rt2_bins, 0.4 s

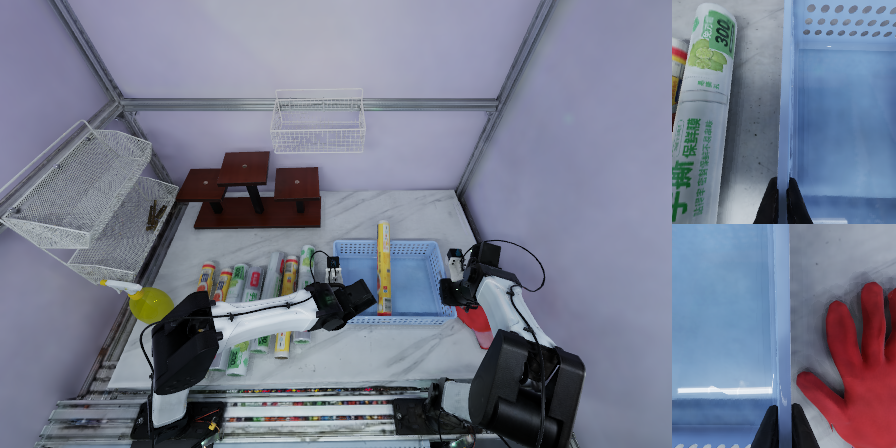R 274 -387 69, 32 1 -95, -4 -100 -2, 7. L 279 -62 73, 62 1 -79, 1 -100 0, 7. Camera -50 -61 793, 63 -1 -78, -2 -100 0

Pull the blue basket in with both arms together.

0 128 128 128 128 129 126 255 128 126 129 127 127 128 255
